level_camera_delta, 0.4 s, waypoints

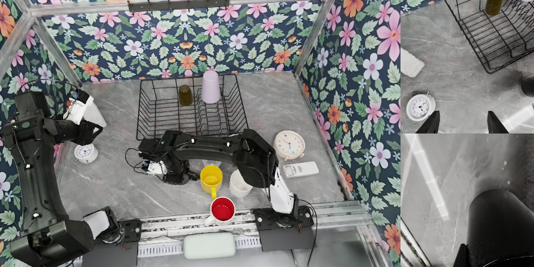R -99 807 314, -1 100 0, 15 0 99, 7. L -352 601 407, 25 75 61, 92 1 -39, 50. Camera 885, -1 85 53, 100 2 0

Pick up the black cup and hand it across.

R497485502499500497493 L500500500
